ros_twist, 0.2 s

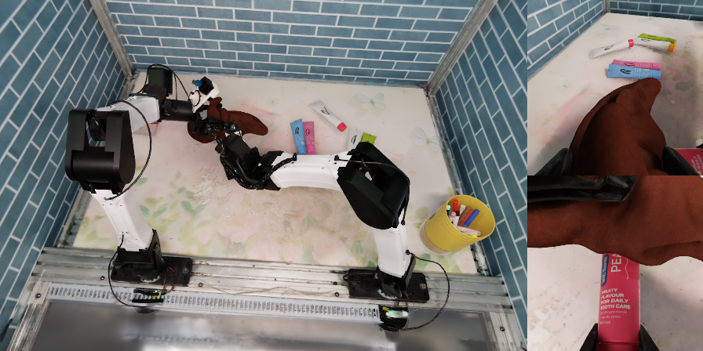R 320 115 85, 69 31 -65, 43 -90 1, 28. L 420 166 151, 32 -85 -41, -94 -34 -2, 69. Camera -180 18 830, 51 2 -86, 6 -100 2

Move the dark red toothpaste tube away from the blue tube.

right_twist: {linear: {x: 0.001, y: -0.002, z: -0.001}, angular: {x: 0.00, y: 0.00, z: 0.00}}
right_gripper: {position: 0.010}
left_twist: {linear: {x: 0.141, y: 0.049, z: -0.002}, angular: {x: -0.01, y: 0.05, z: 0.08}}
left_gripper: {position: 0.032}
